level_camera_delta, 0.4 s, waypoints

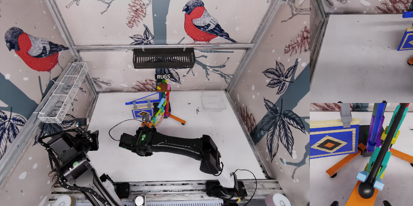R -34 669 392, 14 49 86, 99 -9 -11, 39. L -294 589 319, -1 49 87, 100 0 1, 32. Camera 876, -1 76 65, 100 1 0

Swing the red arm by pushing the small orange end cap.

R549478475501481508501 L500500500500500500501
